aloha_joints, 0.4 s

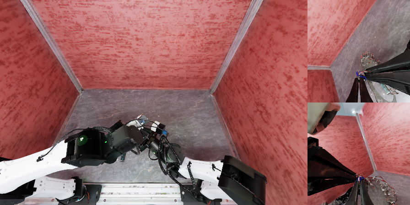R joints 60 78 24 77 8 18, 214 10 305, 59 72 37, 81 -50 -32, 2. L joints -72 81 90 -65 -46 -2, 212 37 321, 81 -15 -57, -52 -62 -58, 2. Camera -53 -61 798, 64 -1 -77, 0 -100 1
[-1.258, 1.415, 1.579, -1.127, -0.808, -0.036, 0.02, 1.040, 1.368, 0.415, 1.339, 0.146, 0.319, 0.02]

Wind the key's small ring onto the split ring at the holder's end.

[-1.288, 1.318, 1.426, -0.909, -0.846, 0.125, 0.00, 0.993, 1.339, 0.403, 1.328, 0.156, 0.379, 0.00]
